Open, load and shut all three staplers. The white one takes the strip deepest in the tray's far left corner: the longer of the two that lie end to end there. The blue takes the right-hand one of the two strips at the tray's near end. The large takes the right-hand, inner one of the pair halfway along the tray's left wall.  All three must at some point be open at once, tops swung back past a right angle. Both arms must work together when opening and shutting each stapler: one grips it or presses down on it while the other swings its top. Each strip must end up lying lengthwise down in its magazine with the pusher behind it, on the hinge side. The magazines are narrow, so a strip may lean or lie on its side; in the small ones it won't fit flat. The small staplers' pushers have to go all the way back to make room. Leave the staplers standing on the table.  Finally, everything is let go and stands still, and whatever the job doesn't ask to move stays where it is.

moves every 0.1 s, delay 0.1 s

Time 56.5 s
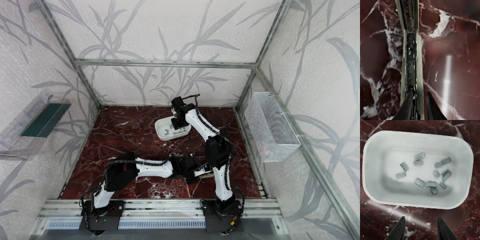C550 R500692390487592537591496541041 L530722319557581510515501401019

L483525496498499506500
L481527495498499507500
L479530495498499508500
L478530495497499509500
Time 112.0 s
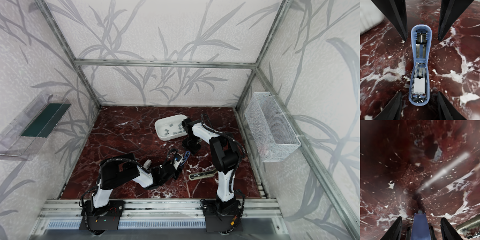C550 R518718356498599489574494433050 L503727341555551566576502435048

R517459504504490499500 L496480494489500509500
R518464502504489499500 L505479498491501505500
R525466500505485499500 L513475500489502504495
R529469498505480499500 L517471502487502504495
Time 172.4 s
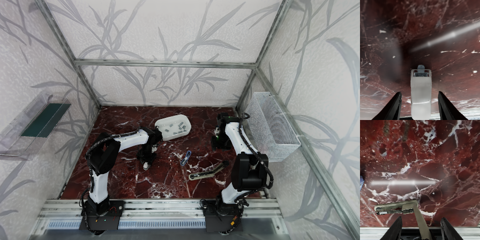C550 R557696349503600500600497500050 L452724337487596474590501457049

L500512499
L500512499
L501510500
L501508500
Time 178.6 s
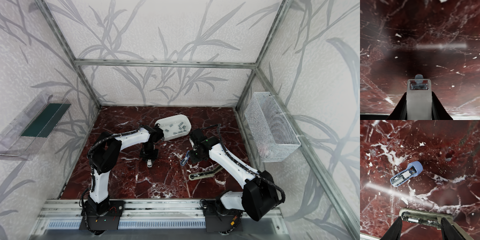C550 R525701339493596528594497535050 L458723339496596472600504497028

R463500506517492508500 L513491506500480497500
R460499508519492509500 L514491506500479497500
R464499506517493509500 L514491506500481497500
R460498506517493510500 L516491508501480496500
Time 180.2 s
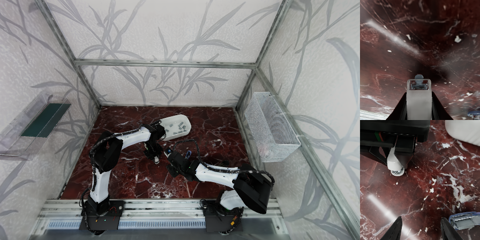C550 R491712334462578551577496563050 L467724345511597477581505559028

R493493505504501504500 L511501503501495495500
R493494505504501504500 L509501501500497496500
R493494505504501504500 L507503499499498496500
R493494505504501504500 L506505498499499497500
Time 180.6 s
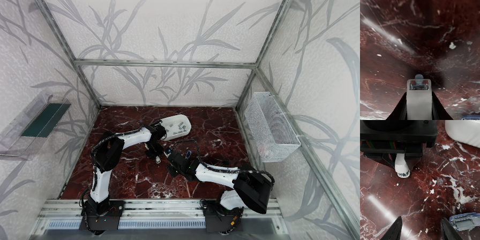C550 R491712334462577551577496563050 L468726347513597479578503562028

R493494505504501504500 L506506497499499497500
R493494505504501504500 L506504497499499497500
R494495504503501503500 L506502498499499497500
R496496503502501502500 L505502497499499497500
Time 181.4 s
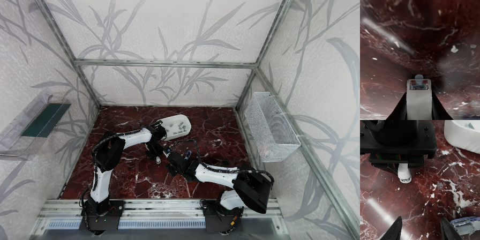C550 R489710335460575553578496563050 L469727346513597478578503562028

L503502497
R499499501 L503502497
L502502497
L502502497
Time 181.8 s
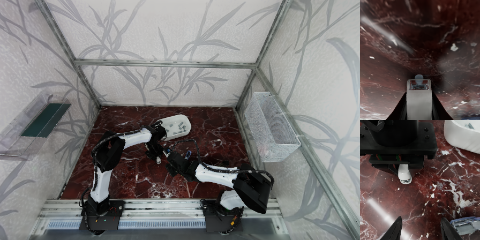C550 R489710335460575554578496563050 L469727346514596478578503562028

L502502497499500499523
L502502497499500499523
L503502499500500498514
L500500500500500500500
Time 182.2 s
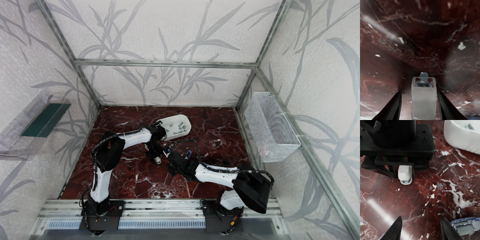C550 R489710336460574554578496563050 L468727345513596477578504562049

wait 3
R495498498503500502500 L500494500499500498500
R490497496506500505500 L500489501497500496500
R485504494511500509500 L503487502494500492500
R482511496514500513500 L506485504491500488500
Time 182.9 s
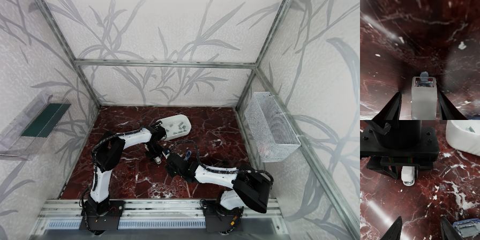C550 R487711334458572556577496563050 L468727345514596475578505562050

R481513501516501515500 L506486505493500489500
R480505508516502516500 L506487504496500492500
R477493512516502518500 L506488499498501495500
R479484513514502517500 L506489500499501496500
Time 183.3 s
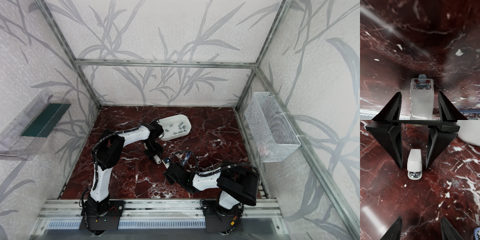C550 R485721331454563562577493564050 L468726346520593470577503563050

R482484512511501513500 L506489501499501496500
R486486511508501510500 L505489501499501496500
R488491510506500507500 L505489501500501496500
R491496509504500504500 L505490501500501497500
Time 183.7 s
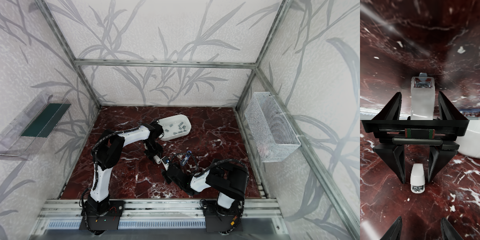C550 R481720334449553567578497562050 L468725346521593469577503563050

R492498509504500503500 L505490502500501497500
R492497509504500503500 L505490502500501497500
R492494508504499503500 L505490502500500497500
R492492507503499503500 L505490502500500497500
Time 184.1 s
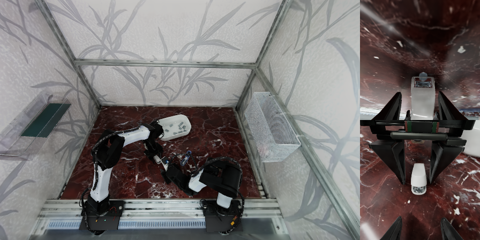C550 R480723334448552568578497562050 L468725346521593469578503563050

R493490507503499503500 L505490502500500497500
R494491507503499502500 L505490502500501497500
R494492506503500501500 L505490502500501497500
R495493506 L504491502500500497500
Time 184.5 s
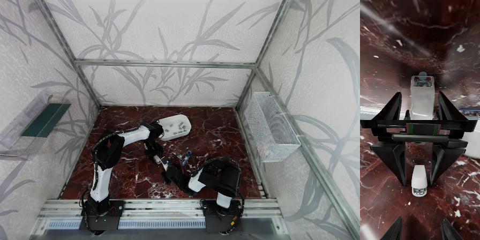C550 R479722335447551568578497562050 L469725346521593469578503563050

R495493506 L503492501
R495493506 L503492501
R495493506 L504493501
R495493506 L504493501
R495493506 L503493501
R495493506 L503493501
R495493506 L503493501
R496494505 L503493501
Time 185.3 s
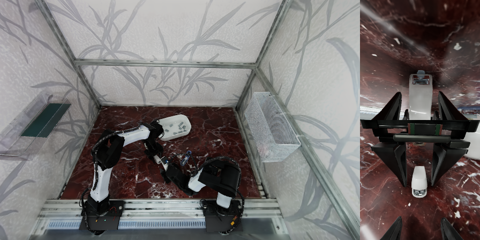C550 R479722335447550569578497562050 L469725346522593469578503563050

R497495504 L503493501
R497496504 L503493501
R497495504 L503494501
R497496504 L502495501
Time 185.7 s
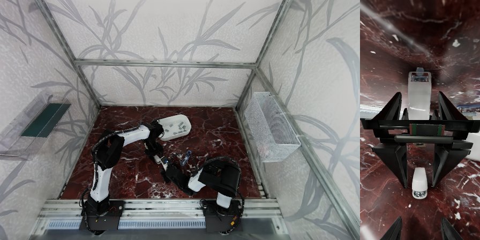C550 R479722335447550569578497562050 L469724346523592469578502563050

R497496504 L501496501
R497495504 L501497501
R497495504 L501497501
R497495504 L500498501
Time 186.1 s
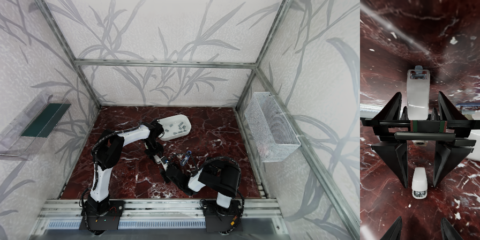C550 R479722335447550569578497562050 L470723346523592468578502563050

R497495504 L500498501
R497495504 L500498501
R498496504 L500498501
R499498503 L500498501
R500499502 L500498501
L500498501
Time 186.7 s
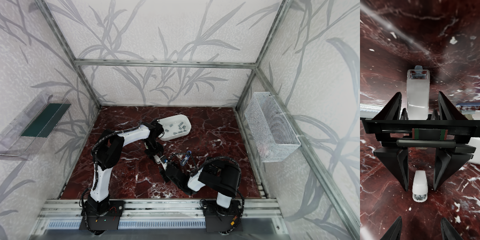C550 R478721336447549569578496563050 L470723346523592468578502563050

L500498501
R497503505 L499496501501501500500
R493507509 L498495501
R490511511 L498495501
R488511511 L498496502
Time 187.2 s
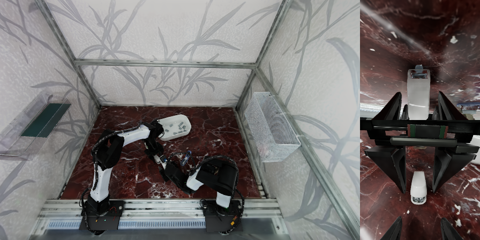C550 R477723338448549570579495562050 L469723346523592468578502562050

R491505506 L498496502
R490503505500499503500 L499496503
R490503504500498503500 L499496503
R489505505499498502500 L499496503
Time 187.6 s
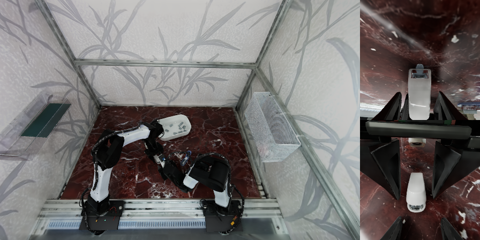C550 R475725341449549571579495561050 L469723346523592468579502562050

R492504503 L499496503
R493504502 L499496503
R494506501 L499496502
R493508501 L498497502
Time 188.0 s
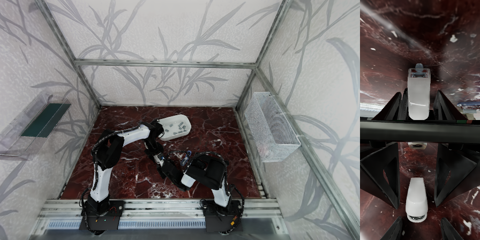C550 R473726343449548571580495560050 L469723346523592468579502562050

R494509501 L498497502
R496510500 L498497502
R498510498498498499500 L499497502
R500510496498498498500 L499497502
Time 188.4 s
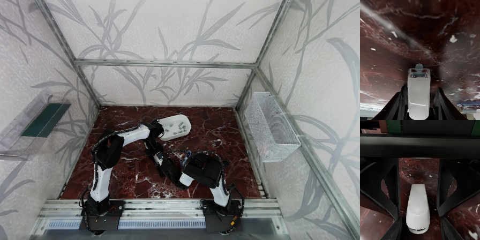C550 R471726345448546572580497560050 L469723346523592468579502562050

R501510495497498498500 L499497502
R501510494497498498500 L499497502
R501510494497498498500 L499497502
R502510494497498498500 L499497502
R502510494497498498500 L499497502
R502510494497498498500 L499497501
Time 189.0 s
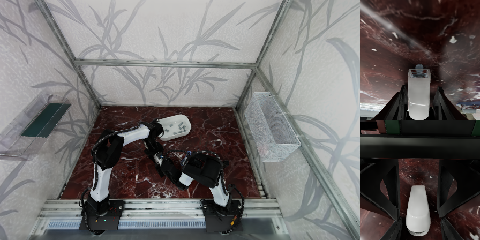C550 R471726345448546572580497560050 L469723346523592468578502562050

R502510494497498498500 L499498501
R502510494497498498500
R502510494497498497500
R502510495497498497500
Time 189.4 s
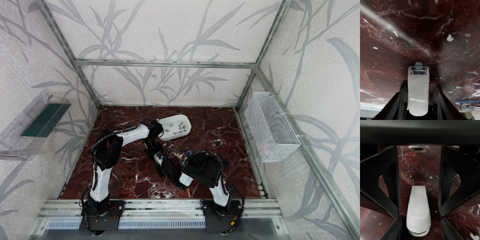C550 R470726345447545572580497560050 L469722346523592469578501562050

R502509495497498497500
R503509495497498497500
R503509495497498497500
R503509495497498497500
R503509495497499497500
R503509495498499497500
R503509495498499497500
R503509495498499497500
R504509496497499497500
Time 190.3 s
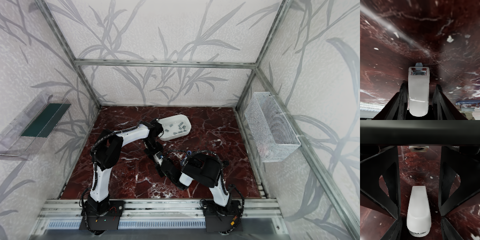C550 R470726345447545572580497560050 L469722346523592469578501562050

R504509496497499497500
R503509496497498497500
R503509495497498497500
R503509495497499497500
R504509495498499496495 L500500500500501500495
R504509495499499495495 L500500500500501500495
R504509495499499495494 L500500500500501500494
R504509496499499495494 L500500500500500500494
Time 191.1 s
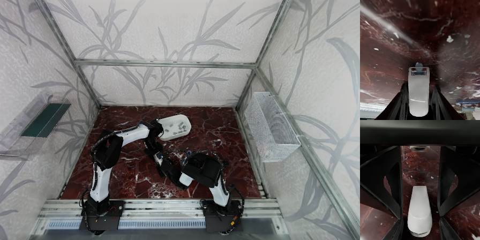C550 R470726345447545571579498561045 L469722346523592469579501562045

R505509497499499495494 L500500500500500500494
R505509497499500495494 L500500500500500500494
R505509497499500495494 L500500500500500500494
R505509497498500495494 L500500500500500500494
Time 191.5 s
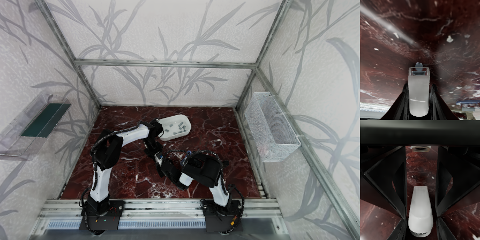C550 R470726345446545571579498561037 L469722346523592469579501562036

R505509497498500495494 L500500500500500500494
R505509497498500495494 L501500500500500500494
R506509497499500495494 L500500500500500500494
R506509497499500495494 L500500500500500500494
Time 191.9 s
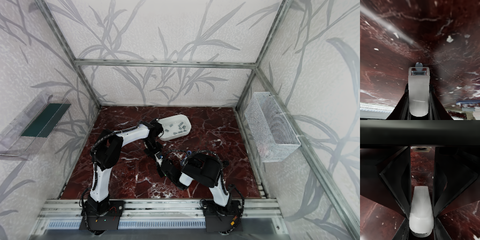C550 R470726345446545571579498562029 L469722346523592469579501562027

R506509498499500495494 L501500500500500500494
R506509498499500495495 L501500500500500500495
R506509498499500495495 L501500500500500500495
R506509497499500495507 L501500500500500500507
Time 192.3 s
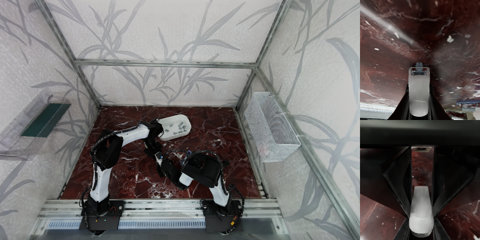C550 R470726345446545571579498562028 L469722346523592469579501562026

R506509497499500495500
R506509498499500495500
R506509498499500495500
R506509498499500495500
R506509497499500495500
R506509497499500495500
R506509498499500495500
R506509498499500495500
R506509498499500496500
R506509497499500495500
R506509497499500495500
R506509497499500495500 L499495501
R506509498499500495500 L499491502
R506509498499500495500 L497487504
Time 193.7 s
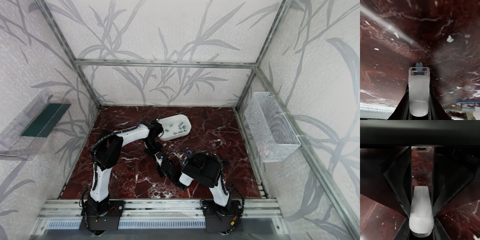C550 R470726345446545571579498562028 L469722346523592469579501561026

R506509497498500496500 L496483504
R506511496497500495500 L494482506
R506513495497499495500 L492483508
R507515494496499494500 L489484511
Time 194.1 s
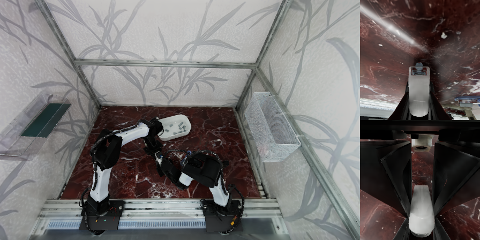C550 R469724346446542573579498561028 L469719347522592469579502561026

R509517493496499493500 L488486514502499500500
R510520492495499492500 L485490518504499502500
R512523491494499491500 L483493522506499503500
R512524490494499491500 L480496526508499505500
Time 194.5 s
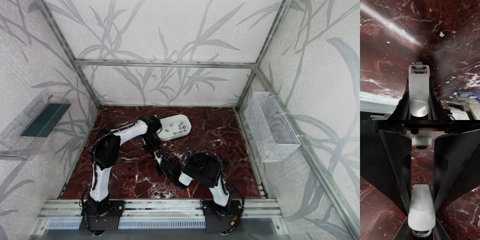C550 R468722347445540573580498561028 L467715348523592467579502561026

R513525490493499491500 L478500530511499507500
R513525490493499490500 L475504533513499509500
R513525490493499490500 L472507537515498511500
R513524490494499491500 L472507536515498511500
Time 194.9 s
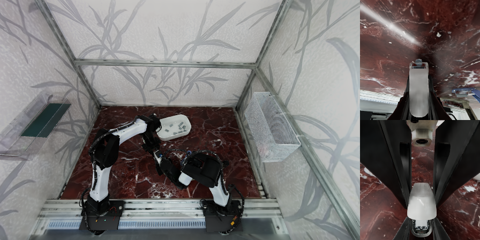C550 R468723347445540573580498560028 L467714349523592467580501560026

R512522490494499492500 L470509538516498513500
R511520490495499493500 L469510538517498514500
R510516491496499495500 L469510536517498514500
R507510493497499497500 L472512532516498514500
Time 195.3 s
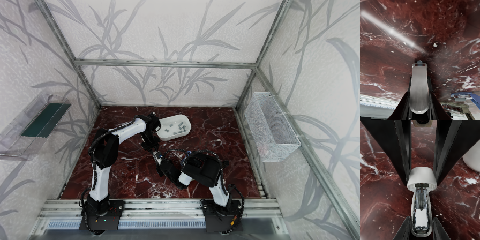C550 R470726346447545572579496561028 L464714353520594472580501560026

R507509493497499497500 L475513528516498514500
R507509493497499497500 L479514524516498514500
R507509493497499498500 L481517521515498513500
R507509493497499497500 L484519517512498511500
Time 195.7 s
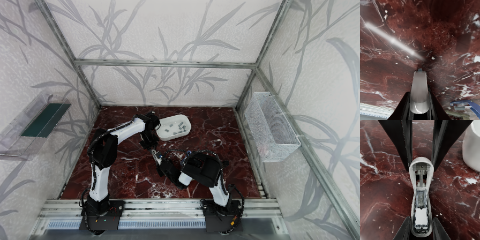C550 R470726346447545572579496561028 L461715356514597480580501560026

R507509493497499498500 L487520514510498509500
R507509493497499497500 L488520512507498508500
R506509494497499498500 L489519510506498507500
R506509493497499497500 L490519509505498507500
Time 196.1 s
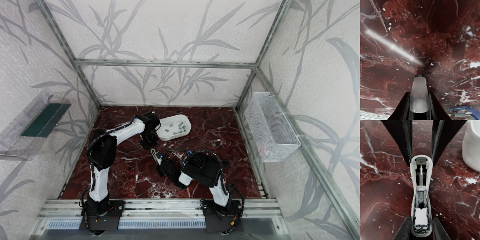C550 R470726346447545572579496561028 L460715358511598486580500560026

R506509494497499497500 L491518508504499506500
R506509494497499497500 L492518507504499506500
R506509494497499497500 L493518506503499505500
R506509493497499497500 L493517506503499505500
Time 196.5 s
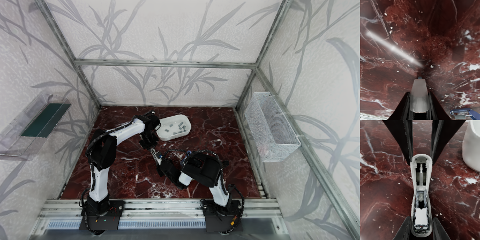C550 R470726346447545572579496561028 L460715359510599487580500561026

R506509493497499497500 L493517506503499505500
R506509494497499497500 L493517506503499505500
R506509494497499497500 L493517506503499505500
R506509494497499497500 L493517506503499505500
R506509494497499497500 L493517505503499505500
R506509494497499497500 L493517505503499505500
R506509494497499497500 L494516504502499504500
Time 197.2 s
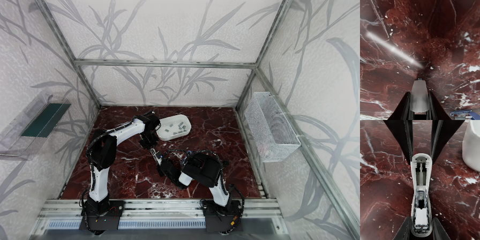C550 R470726346447545572579496561028 L459716359509599488580500561026

R505509494497500497500 L494516504502499504500
R505509495497500497500 L494515503501499504500
R505509495497500497500 L495515502501499504500
R505509495497499497500 L495515502501499503500
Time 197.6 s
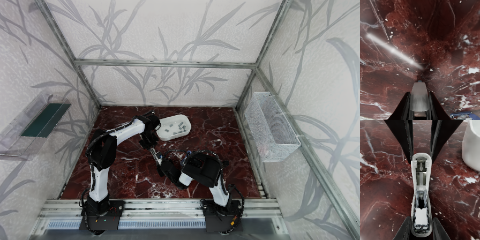C550 R470726346447545572579496561028 L459716360508599489579500561026

R505509495497499497500 L495515502501499503500
R505509495497499497500 L495515501501499503500
R504509495497500497500 L496514501500499503500
R504509495497500497500 L496514500
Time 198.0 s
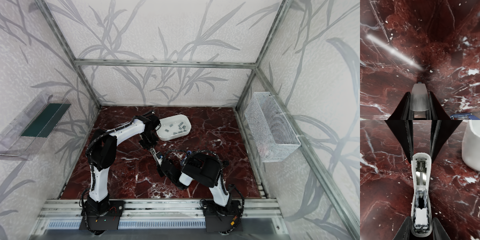C550 R470726346447545572579496561028 L459716360508599490579500561026

R505509495497500497500 L496513500
R504509495497499497500 L496513500
R504509495497499497520 L496513500500499503525
R504509495497499497520 L496514500500499503525
R503509495497499497513 L497512498499499502514
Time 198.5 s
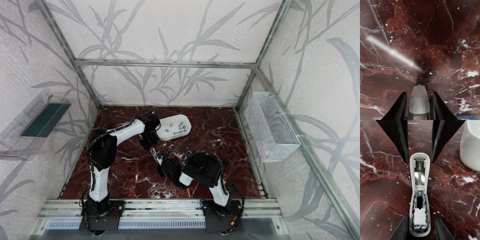C550 R471726346448545573580495560041 L458717361507599492579499561043

R500509493497498497500 L498511496497499501500
R500509493497498497500 L499510495497499501500
R500509493497498497500 L499510494496500501500
R504500488496498497500 L498496495496500501500
R508492484495498496500 L496482496496499501500
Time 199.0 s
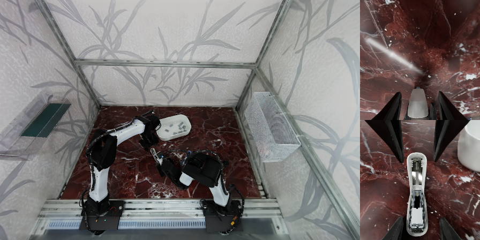C550 R471726346449545573580495559047 L458717362506600493579499561050

R509489484492498493500 L485474497499500502500
R504486490490498493500 L473471499502500504500
R498484496489499494500 L463471497504500505500
R493481501489500496495 L456475497506500506500
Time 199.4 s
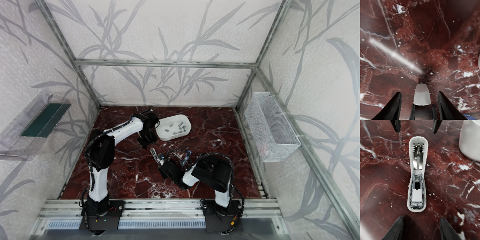C550 R476726342452555568578492562047 L456713362504600493579501562050

R490478504489501497495 L452483495506501507500
R490475507489502498494 L450491494506502508500
R489475508493503501494 L465497497504502506500
R488472510493503502494 L467497500505502505500
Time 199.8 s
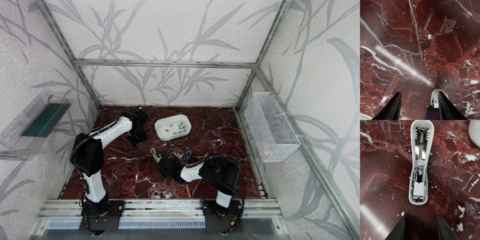C550 R477726340461572557576490564041 L440706362497600500577502563050

R486469511492503501494 L466498503507503505500
R484466514493503502494 L466498501507502505500
R482465515492503501494 L467500502506502504500
R484469514489502498494 L474504504506503503500
